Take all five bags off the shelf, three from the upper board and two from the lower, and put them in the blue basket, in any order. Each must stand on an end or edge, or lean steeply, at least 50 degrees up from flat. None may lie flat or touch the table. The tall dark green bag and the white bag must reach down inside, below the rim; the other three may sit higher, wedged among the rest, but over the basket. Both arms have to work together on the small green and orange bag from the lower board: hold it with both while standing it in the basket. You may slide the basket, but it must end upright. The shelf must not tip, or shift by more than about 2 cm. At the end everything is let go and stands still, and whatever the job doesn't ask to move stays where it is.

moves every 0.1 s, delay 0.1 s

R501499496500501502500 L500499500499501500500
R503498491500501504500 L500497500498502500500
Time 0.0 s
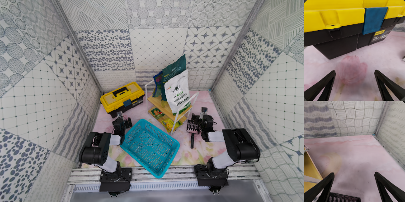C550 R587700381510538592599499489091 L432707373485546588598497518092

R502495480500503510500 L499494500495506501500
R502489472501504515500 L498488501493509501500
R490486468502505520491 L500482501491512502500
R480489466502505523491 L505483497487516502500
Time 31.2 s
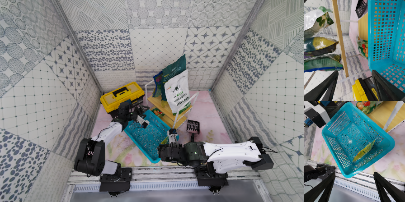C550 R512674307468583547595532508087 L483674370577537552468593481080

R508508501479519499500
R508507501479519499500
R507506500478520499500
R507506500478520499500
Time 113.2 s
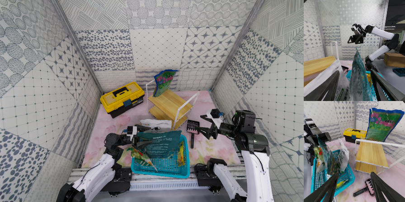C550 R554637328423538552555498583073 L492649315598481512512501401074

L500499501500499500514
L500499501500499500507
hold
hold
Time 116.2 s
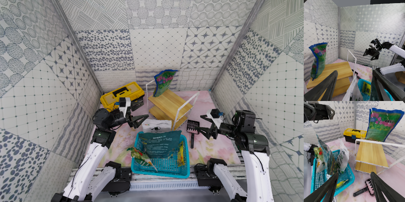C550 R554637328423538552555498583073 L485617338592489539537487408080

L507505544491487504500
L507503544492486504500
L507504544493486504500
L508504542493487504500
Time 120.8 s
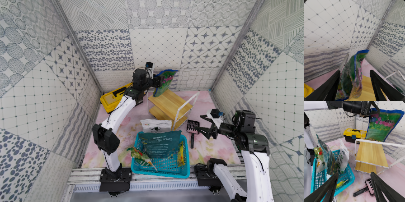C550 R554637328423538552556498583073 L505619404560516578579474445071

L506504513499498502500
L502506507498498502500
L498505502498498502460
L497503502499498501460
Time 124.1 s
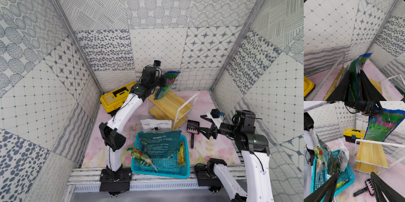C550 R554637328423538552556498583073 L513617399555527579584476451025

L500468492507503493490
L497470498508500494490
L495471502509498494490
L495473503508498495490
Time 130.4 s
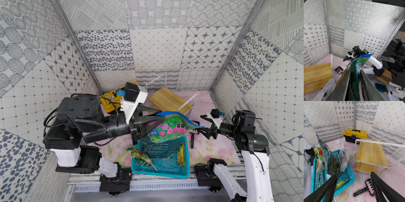C550 R554637328423538552556498583073 L503573294594514529532482407025

L516536482498503512490
L517537483499502512490
L517536484499502511490
L518537484499503511490
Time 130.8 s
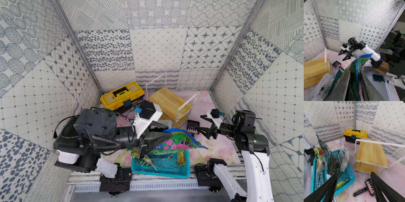C550 R554637328423538552556498583073 L508584287594526523527485405025

L519537485500502511490
L518533487500502509490
L518535486501503509490
L519537488501503509490
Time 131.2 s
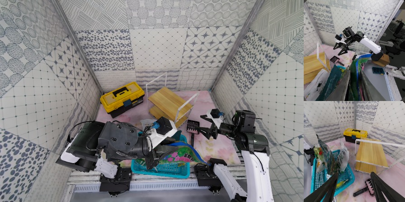C550 R554637328423538552556498583073 L514595282591537519525489404025

L518536487501503508490
L516538488501504508490
L515540489501504507490
L510532492500503505490
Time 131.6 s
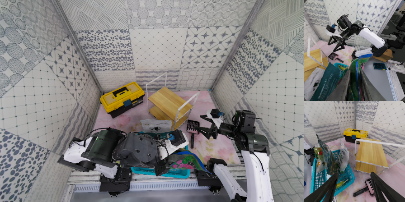C550 R554637328423538552556498583073 L520607279587546516522492403025

L507533497500502503490
L506534501
L502526502
L503526503
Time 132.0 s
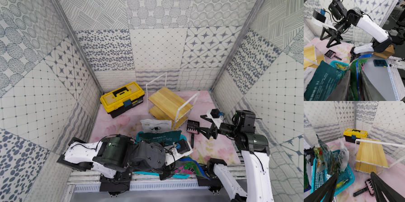C550 R554637328423538552556498583073 L522618278585550514520492402025

L505522503
L504525503
L502519503
L501516503
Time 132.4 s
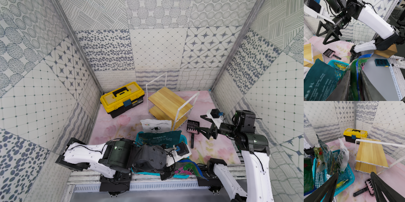C550 R554637328423538552556498583073 L524625278586549514520492402025

L501514503
L500515504
L499516503
L499515503
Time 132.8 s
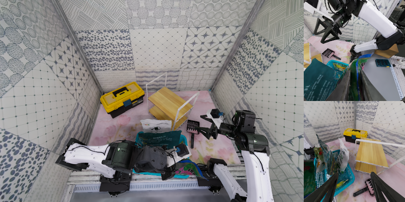C550 R554637328423538552556498583073 L525628278587548514520492402025

L498515502
L498515503
L498514503
L497511503
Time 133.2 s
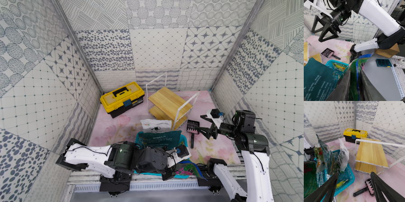C550 R554637328423538552556498583073 L526631278587548514520492402025

L497509503
L496507503
L496507503
L495508502
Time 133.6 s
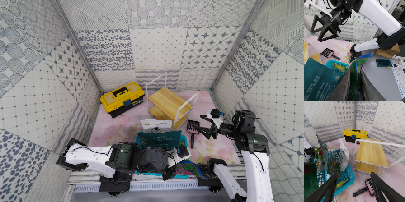C550 R554637328423538552556498583073 L526631279587547514520491402025

L495508502
L495507502
L497504502
L499503501
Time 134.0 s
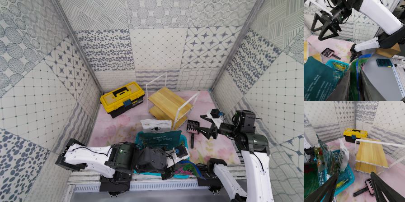C550 R554637328423538552556498583073 L525632279587547514520492402025

L499503501
L499503500
L499503500
hold
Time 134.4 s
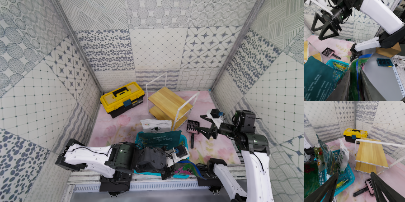C550 R554637328423538552556498583073 L525633279587548514520492402025

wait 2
L499503500
L500506501
L500515502
L502520503
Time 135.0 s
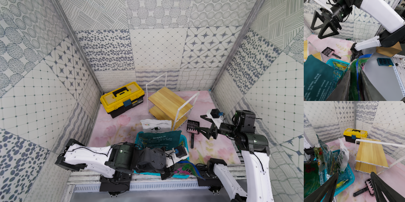C550 R554637328423538552556498583073 L525635279586549514521493402025

L503526503
L505526503500500497490
L506523502500501495490
L507519502500501494490
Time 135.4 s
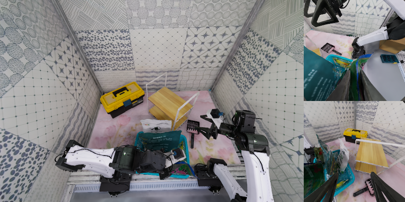C550 R554637328423538552556498583073 L524647281584551515521494402025

L506516502499501495490
L505516501499501496490
L505513501499501496490
L504513502
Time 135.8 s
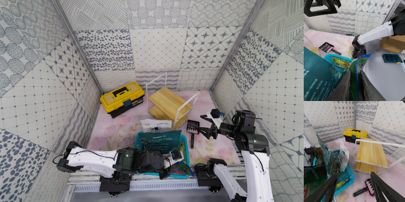C550 R554637328423538552556498583073 L524654281586549514520493402025

L503510502
L503512503
L503514503
L502516503
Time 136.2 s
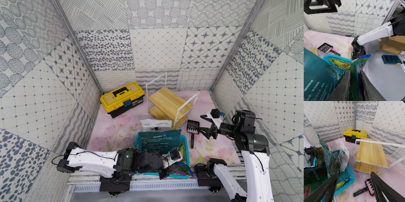C550 R554637328423538552556498583073 L525655282588546514520492402025

L501515502
L501516502501500503490
L501519502501500504490
L500521503501500504490
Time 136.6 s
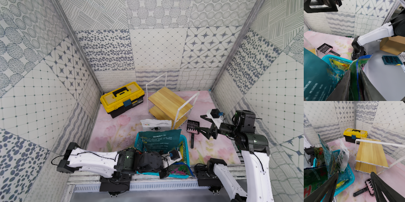C550 R554637328423538552556498583073 L525656282589544514520491402025

L500522503501500504490
L499520503501500505490
L499518502501500506490
L499517502501499506490
